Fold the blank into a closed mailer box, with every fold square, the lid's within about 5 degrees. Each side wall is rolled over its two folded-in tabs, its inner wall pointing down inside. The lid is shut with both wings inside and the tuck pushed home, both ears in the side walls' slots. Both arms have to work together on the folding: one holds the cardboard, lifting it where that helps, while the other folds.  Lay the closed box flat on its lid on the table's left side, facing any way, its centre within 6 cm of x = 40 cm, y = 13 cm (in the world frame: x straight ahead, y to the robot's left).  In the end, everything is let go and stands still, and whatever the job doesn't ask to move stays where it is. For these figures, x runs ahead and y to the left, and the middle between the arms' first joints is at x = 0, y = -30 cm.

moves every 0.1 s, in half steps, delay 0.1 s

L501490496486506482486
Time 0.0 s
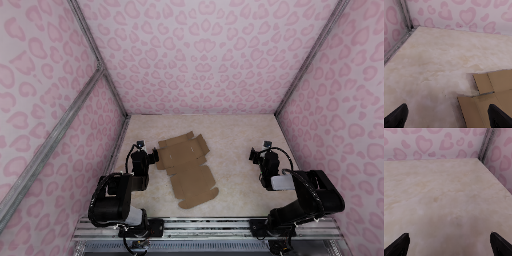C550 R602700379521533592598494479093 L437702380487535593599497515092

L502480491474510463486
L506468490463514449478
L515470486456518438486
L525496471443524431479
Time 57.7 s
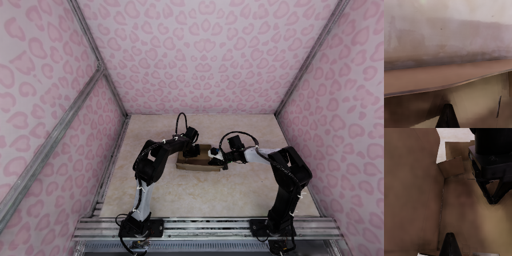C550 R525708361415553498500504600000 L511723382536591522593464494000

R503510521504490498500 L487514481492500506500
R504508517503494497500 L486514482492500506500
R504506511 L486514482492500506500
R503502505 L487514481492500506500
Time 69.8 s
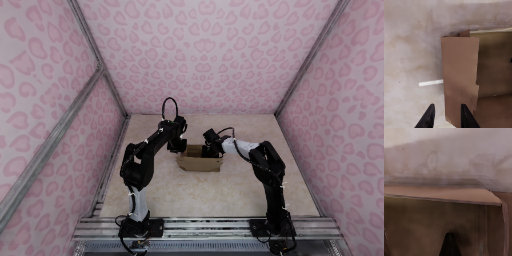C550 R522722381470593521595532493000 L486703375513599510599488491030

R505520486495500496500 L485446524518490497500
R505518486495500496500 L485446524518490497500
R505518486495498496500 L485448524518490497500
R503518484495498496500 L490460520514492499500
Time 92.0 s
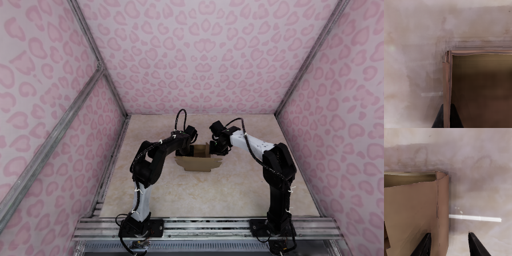C550 R533707378482597518598520494046 L494720378503598521600498494005

R483504504
R486512504
R483516504
R483518504
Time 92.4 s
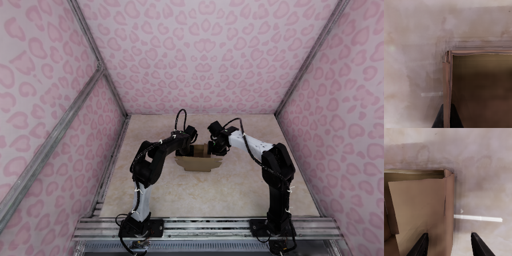C550 R532707378481597518598520494049 L494720378503598521600498494005

R486514504
R489510504
R493506502
R496506502
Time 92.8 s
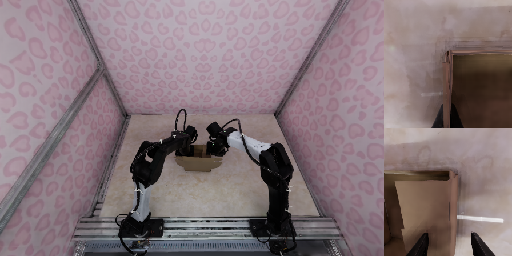C550 R530709378481597518598520494049 L494720378503598521600498494005

R496506502
R496506502
R497506500
R497504500
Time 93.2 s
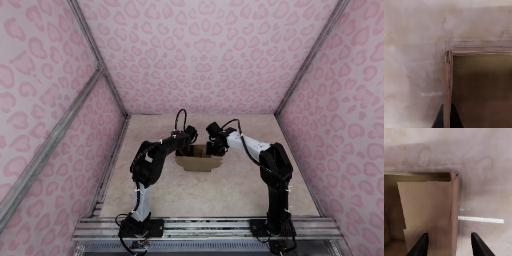C550 R530709378481596519598520494049 L494720378503598521600498494005

hold
hold
hold
hold
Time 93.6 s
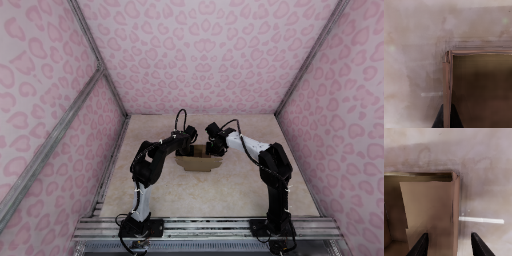C550 R529709378482596519598520493049 L494720378503598521600498494005

hold
R494510500500500500495
R487518499500500500495
R484528500498500499490
R486534498498500499490
R496534499500500500490
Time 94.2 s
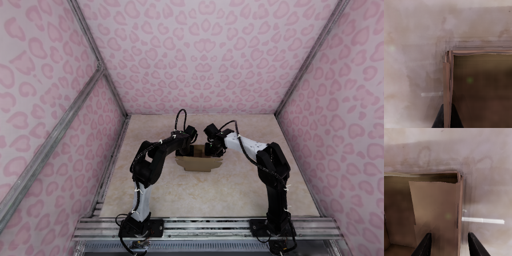C550 R528712378482597519598519493040 L494720378503598521600498494005

R504528501502500501490
R507524501502500501490
R507518504502500501490
R509516505502500501494
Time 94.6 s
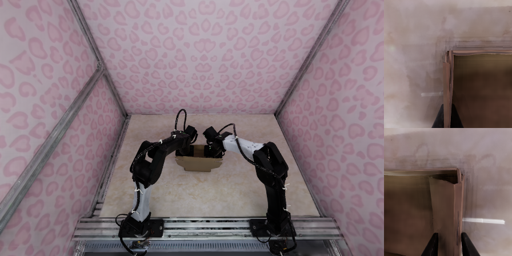C550 R528717377483597519598519493024 L494720378503598521600498494005

R506514505
R509508505499500492492
R510500504497500479495
R512496505497500476491
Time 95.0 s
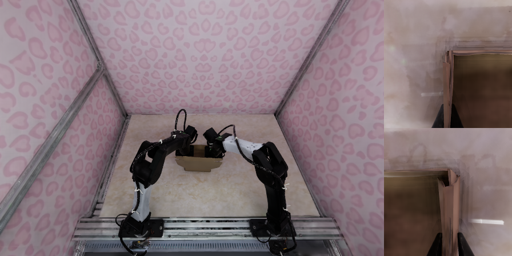C550 R529719378485597519598516493017 L494720378503598521600498494005

R507492504500500479493
R510490498500500482493
R504490498500500484500
R501490498498500490500
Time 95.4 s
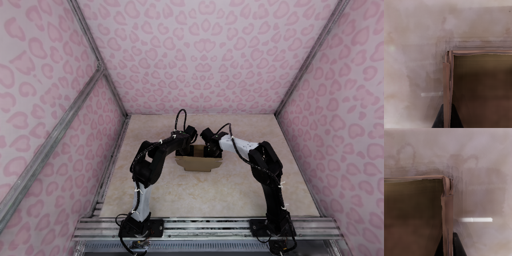C550 R530720378497598519600505493006 L494720378503598521600498494005

R501488498
R501488498
R500488500
R499488502
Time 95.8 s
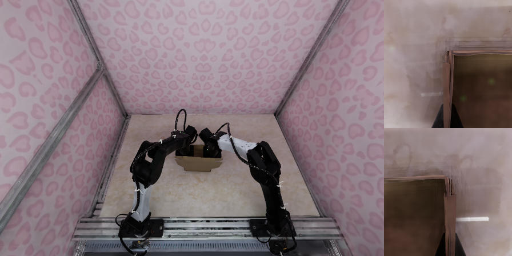C550 R530720378499598518600503493006 L494720378503598521600498494005

R499490502
R499492502502500501507
R499494502
R499494502
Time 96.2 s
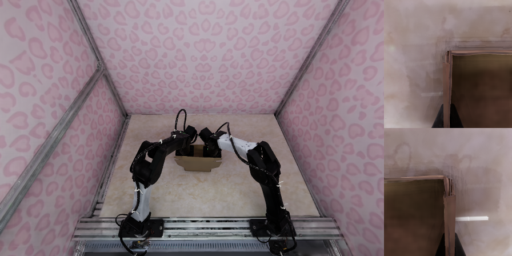C550 R530719378499598518600502493006 L494720378503598521600498494005

R499494502
R499494502
R500494500
R500494500
R500496500
R500496500
R501496498
R500496500
R500496500 L498498499498500499510
R501496498 L498498499498500499510
R500496500 L500494500500500500506
L506474511507500498500
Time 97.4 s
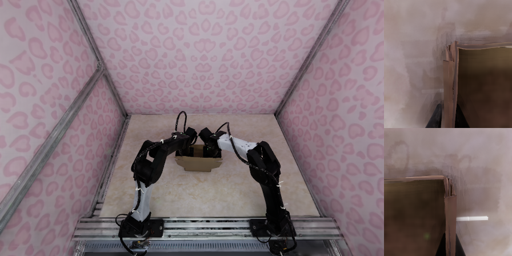C550 R530719378499598518600502493006 L493724376502599516600499494015

R500496500 L504472514508500497500
R500496500 L504472514508498497500
L504472514507498498512
L505472512507500498512
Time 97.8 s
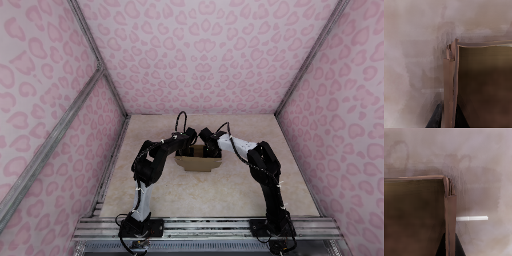C550 R530719378499598518600502493006 L493724376502599516600499494020

L504474514508500497506
L504476514508500497500
L505480512507500498500
L505488510
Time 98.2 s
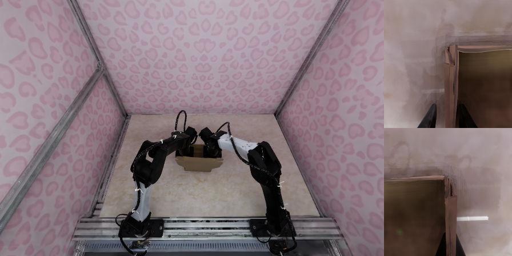C550 R530718378499598518600502493006 L494721377503598518600498494026

L502468507
L497446503
L497424500
L497414497
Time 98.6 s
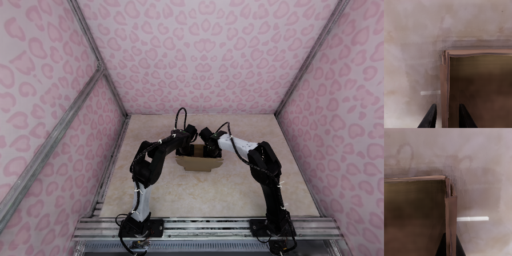C550 R530718378499598518600503493006 L495716378504598520600497494026

L480426498508512499495
L460444500514526499495
L440470498525544498490
L429492502534556495492
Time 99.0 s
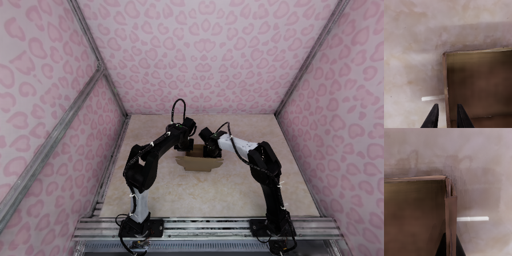C550 R530718378499598518600503493006 L491701379508596528599496485018

L434504506540568490491
L447500518549576487494
L462494522554578481495
L470490519558580476495
